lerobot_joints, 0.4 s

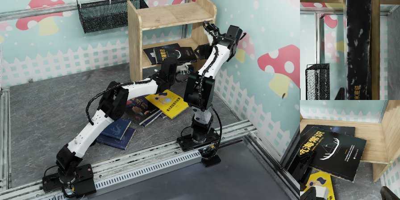R joints -53 60 72 -55 -49 -36, 253 -424 336, 89 9 -44, 9 -100 -1, 79. L joints -69 148 132 14 -42 88, 357 -304 241, 89 -44 -4, -4 1 -100, 14. Camera -726 236 1018, 70 -28 -66, -36 -93 1
{"right_j1.pos": -52.6, "right_j2.pos": 60.1, "right_j3.pos": 71.6, "right_j4.pos": -55.4, "right_j5.pos": -49.5, "right_j6.pos": -35.6, "right_grip.pos": 86, "left_j1.pos": -69.0, "left_j2.pos": 148.4, "left_j3.pos": 131.6, "left_j4.pos": 14.1, "left_j5.pos": -41.7, "left_j6.pos": 87.7, "left_grip.pos": 15}

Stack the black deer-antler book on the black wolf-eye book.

{"right_j1.pos": -52.6, "right_j2.pos": 60.1, "right_j3.pos": 71.6, "right_j4.pos": -55.4, "right_j5.pos": -49.5, "right_j6.pos": -35.6, "right_grip.pos": 87, "left_j1.pos": -69.1, "left_j2.pos": 147.9, "left_j3.pos": 129.5, "left_j4.pos": 15.8, "left_j5.pos": -41.8, "left_j6.pos": 87.6, "left_grip.pos": 37}
